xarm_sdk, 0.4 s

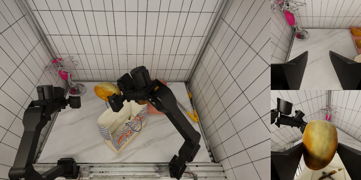R 247 32 454, 38 80 -46, 85 -50 -18, 68. L 312 310 320, 77 -1 -64, 0 -100 1, 48. Camera -123 -58 915, 65 -1 -76, -1 -100 1
right.set_servo_cartesian([246.9, 31.6, 453.8, -159.0, -60.6, 40.7])
right.set_gripper_position(675)
left.set_servo_cartesian([311.6, 309.8, 319.8, 178.7, -50.1, 0.8])
left.set_gripper_position(478)

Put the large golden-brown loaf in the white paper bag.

right.set_servo_cartesian([205.3, 9.0, 393.8, -166.8, -41.9, 42.0])
right.set_gripper_position(651)
left.set_servo_cartesian([311.7, 309.6, 319.6, 178.6, -50.1, 0.8])
left.set_gripper_position(490)
